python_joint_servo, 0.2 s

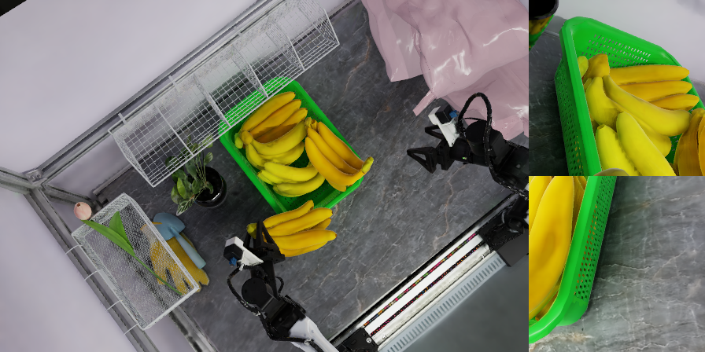R joints 16 64 48 -22 -11 21, 324 -184 203, 70 40 -59, 17 -90 -41, 91. L joints 10 79 41 19 38 -23, 407 269 205, 83 -48 -27, -27 -78 57, 27. Camera 336 292 1587, 12 -9 -99, -62 -78 0
right.servo_j([0.271, 1.108, 0.830, -0.379, -0.200, 0.370])
right.gripper.move(0.091)
left.servo_j([0.170, 1.382, 0.715, 0.331, 0.664, -0.409])
left.gripper.move(0.027)

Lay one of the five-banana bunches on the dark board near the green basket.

left.servo_j([0.276, 1.309, 0.596, 0.403, 0.781, -0.426])
left.gripper.move(0.000)
